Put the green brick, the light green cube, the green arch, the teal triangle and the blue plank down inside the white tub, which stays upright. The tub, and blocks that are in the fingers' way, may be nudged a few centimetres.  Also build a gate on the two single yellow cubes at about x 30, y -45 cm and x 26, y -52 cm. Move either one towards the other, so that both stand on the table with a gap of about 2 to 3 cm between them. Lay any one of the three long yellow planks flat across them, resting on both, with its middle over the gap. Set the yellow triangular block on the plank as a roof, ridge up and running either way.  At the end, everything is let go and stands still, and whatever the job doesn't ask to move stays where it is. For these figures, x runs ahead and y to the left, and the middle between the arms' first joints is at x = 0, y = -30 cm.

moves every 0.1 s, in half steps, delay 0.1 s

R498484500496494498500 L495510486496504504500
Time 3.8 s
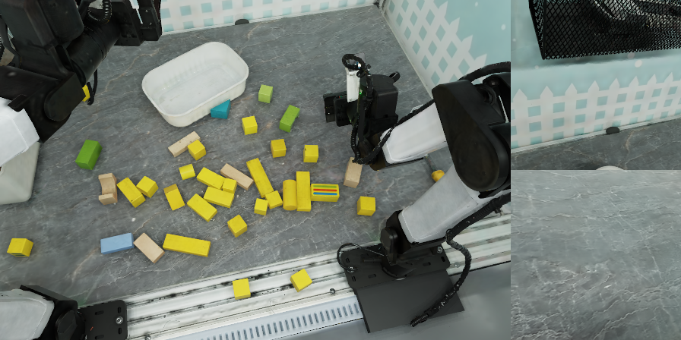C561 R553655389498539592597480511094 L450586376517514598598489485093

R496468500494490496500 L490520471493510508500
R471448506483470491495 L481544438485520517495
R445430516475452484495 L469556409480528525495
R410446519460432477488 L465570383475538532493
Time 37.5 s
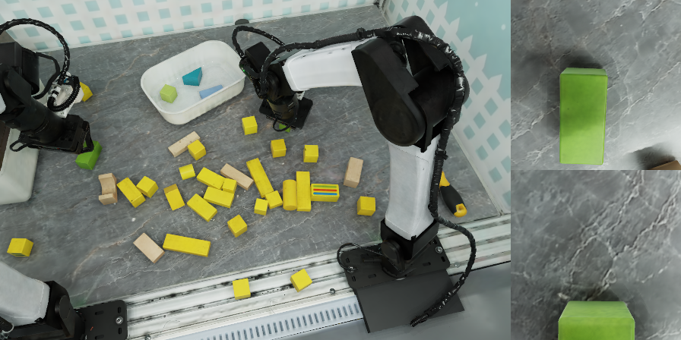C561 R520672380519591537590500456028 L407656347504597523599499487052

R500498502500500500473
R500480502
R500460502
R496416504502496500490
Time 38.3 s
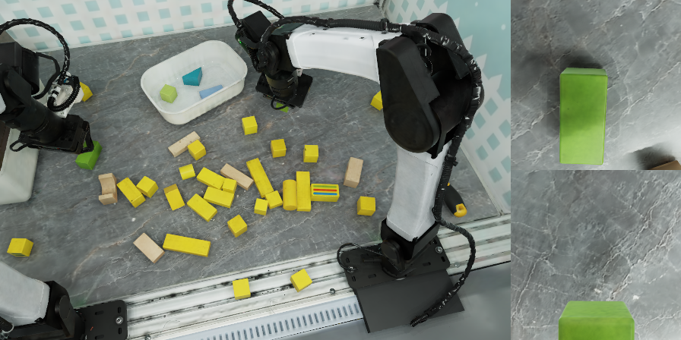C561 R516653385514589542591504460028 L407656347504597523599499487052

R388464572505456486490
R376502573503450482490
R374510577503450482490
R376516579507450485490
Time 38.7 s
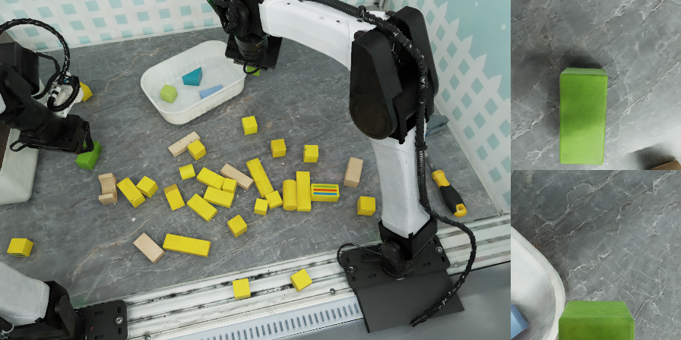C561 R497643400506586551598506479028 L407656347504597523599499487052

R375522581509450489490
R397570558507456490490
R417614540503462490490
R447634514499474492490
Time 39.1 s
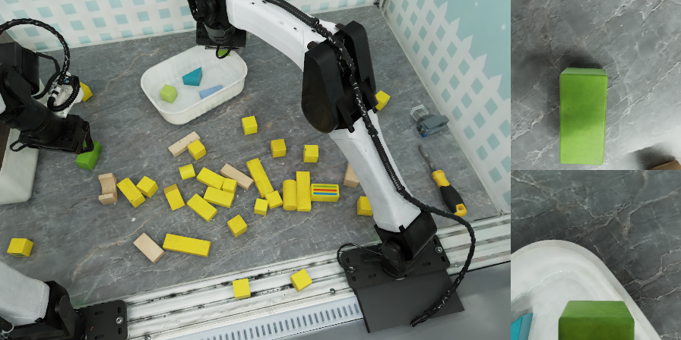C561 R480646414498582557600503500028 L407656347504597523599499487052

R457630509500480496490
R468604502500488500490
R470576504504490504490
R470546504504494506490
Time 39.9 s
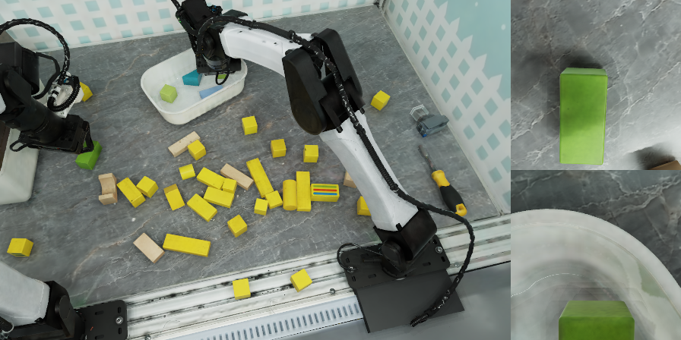C561 R476666416496582557600499509028 L407656347504597523599499487052

R483524491
R485524491
R491522491
R496516496
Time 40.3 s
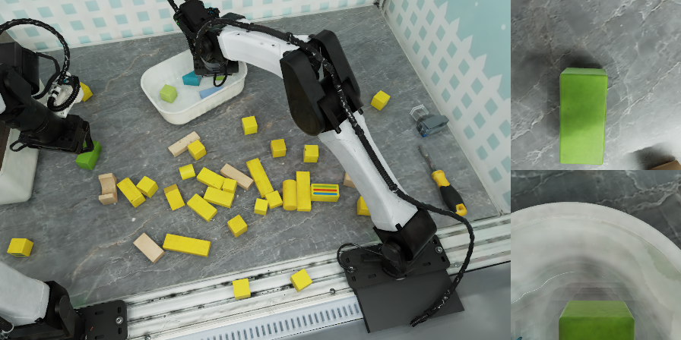C561 R474667416494582557599500510028 L407656347504597523599499487052

R502506498
hold
R502496502
R502494502
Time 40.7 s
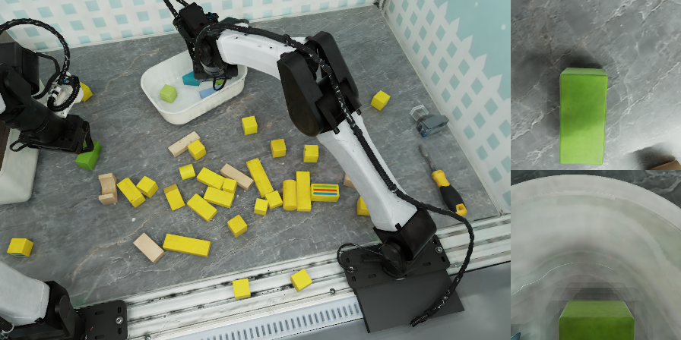C561 R474669415494583556599500511028 L407656347504597523599499487052

R502494502
R502494502
R502494502
R502494502
R502494502
R502494502
R502494502502500500514 L495516510500502500500
R502494502502500500512 L490534519500504500500
R502496502502500500511 L490554527500506500500
R502496502 L492572527498508500500
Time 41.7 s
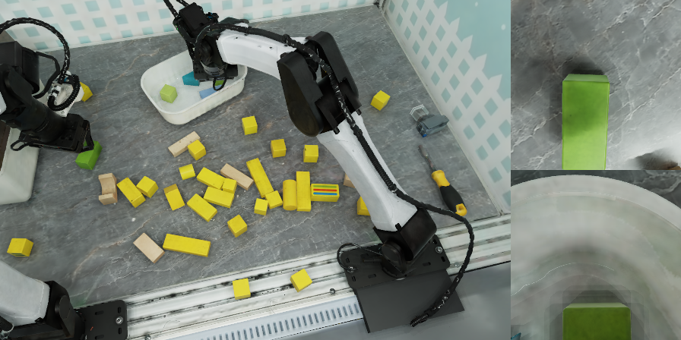C561 R474669415494583556599500511040 L407657349503597524599500486052

R500476500500496500500 L494574524
R500458500 L496566522
R504414494500486498500 L496558522
R507372490500476498500 L498556520
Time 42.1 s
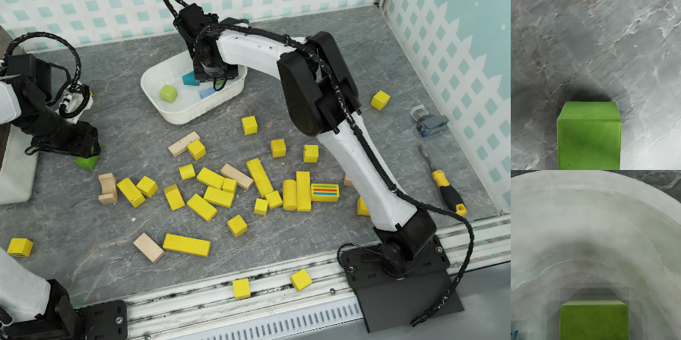C561 R474669414495583555599499512040 L406666351504597523599500484052

R533362460498458498500 L499542516
R561364437498446498500 L501530510
R596402405496432494508 L502518506
R600436395496424494508 L502516504
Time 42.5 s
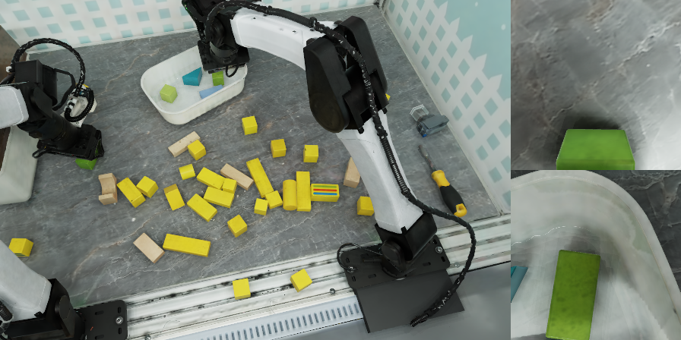C561 R482654407488585551596496529041 L406670353503597524599501484052

R595464391496416494509 L502516500
R589472390496412494505 L502518498
R587470388498408496507 L502516498
R587466384498408496505 L502510498
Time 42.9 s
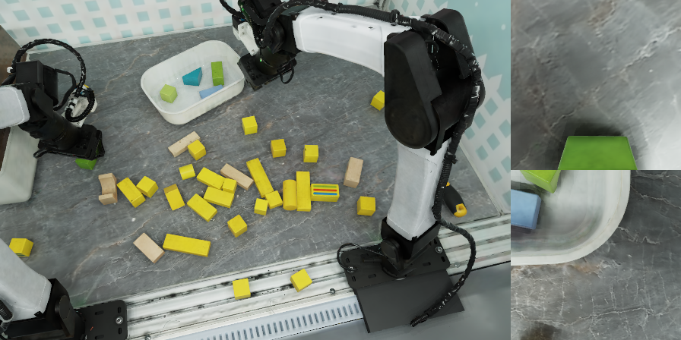C561 R502648389477589539580494560052 L406671354503597524599501483052

R592468377496406496507 L502504498
R594476369492406493505
R586488372489408491506
R578498378487410491500
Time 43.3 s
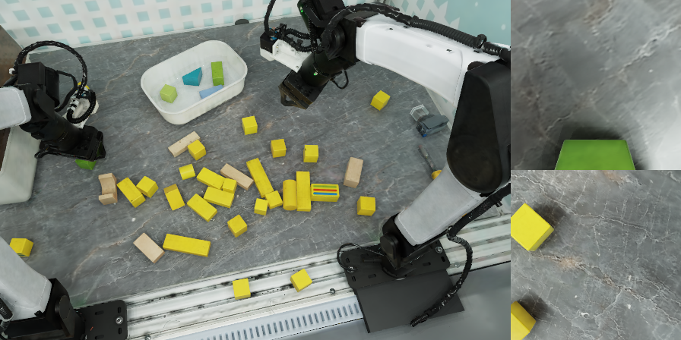C561 R520643373467590528551491586060 L406672354504597523598500483052

R550514400483406491500
R535528416481402488500
R513530437483414493500
R501524456484428497500
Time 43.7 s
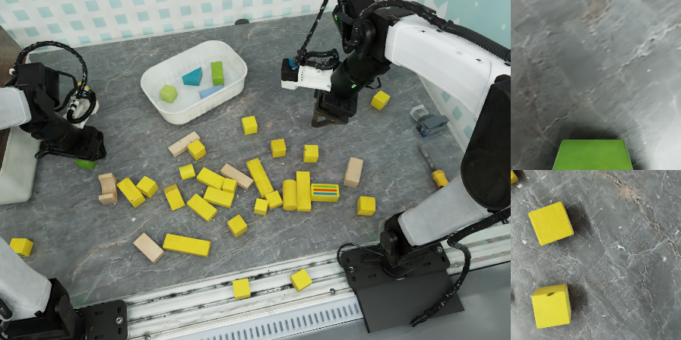C561 R530645362467594510512493599063 L406672353504597523598500483052

R494506471488452501500
R492494479492470505500
R491490481492484505500
R493492481492490505500
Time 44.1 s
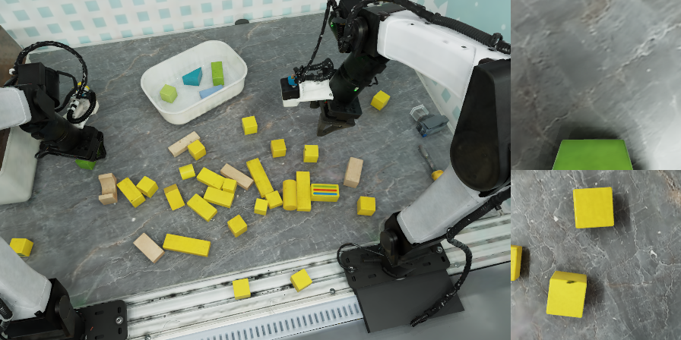C561 R531647359469595501489496599063 L406672353504597523598500483052

R493492483492494505500
R493492485492496505500
R493494487492498505500
R495498492494500504500
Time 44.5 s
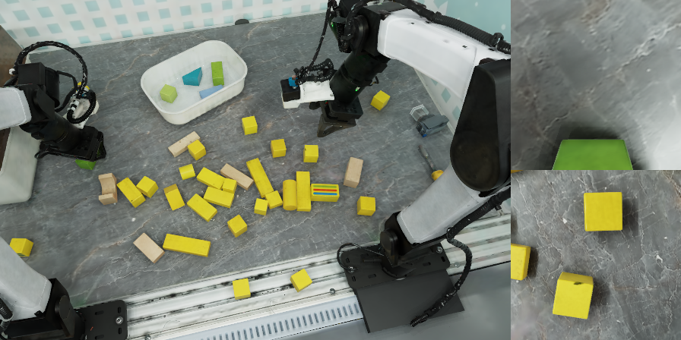C561 R530647358468595498486497599063 L406672353504597523598500483052

R496500494
hold
hold
hold
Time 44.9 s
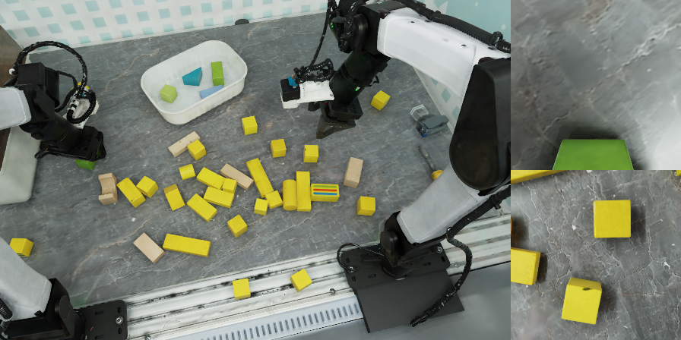C561 R530646357466594496486499599063 L406672353504597523598500483052

hold
L500500500500500500460
L500500500500500500460
L500500500500500500466
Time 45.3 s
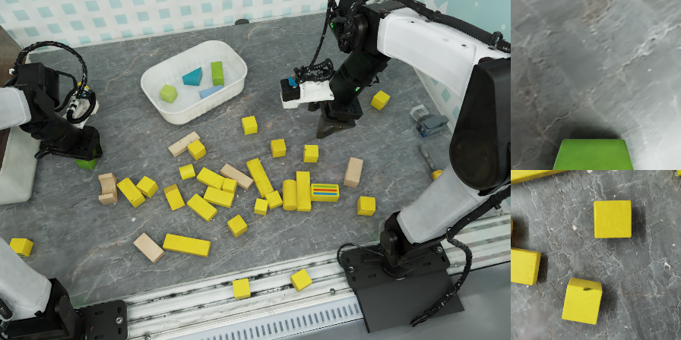C561 R530646357466594496486499599063 L406672353504597523598500483031

L500500500500500500473
L500500500500500500473
L500500500500500500473
L500484500
L500466500
L502424500500504500490
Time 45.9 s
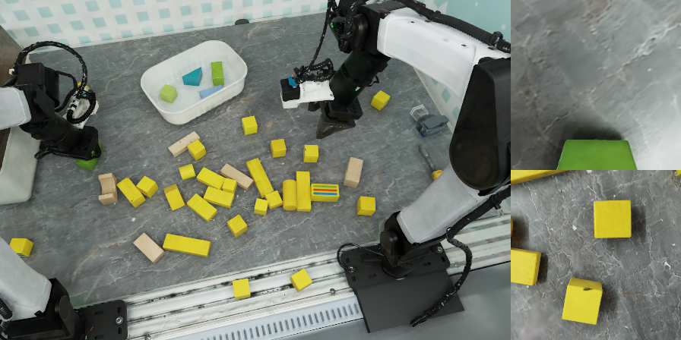C561 R530646357466594496486499599063 L406672353504597523598500483028

L504380506504508500490
L524346526510522499490
L547334538512534497490
L587374549509550493490
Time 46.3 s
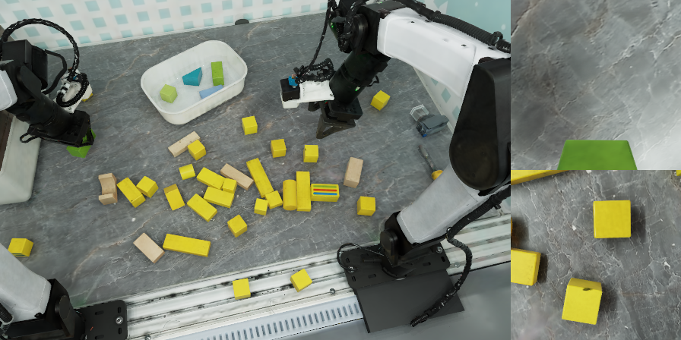C561 R530646357466594496486499599063 L406658356505597525598500479028

L622418556507564490490
L642470563503572488490
L645504569503576488490
L641512575505574488490
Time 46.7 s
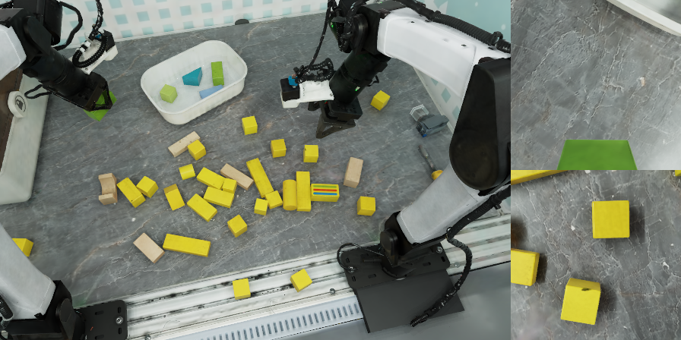C561 R530646357466594496486499599063 L423645368517595528587499450028

L640504583511576489490
L640504585513574489490
L636514581513574491490
L612552557504564498490
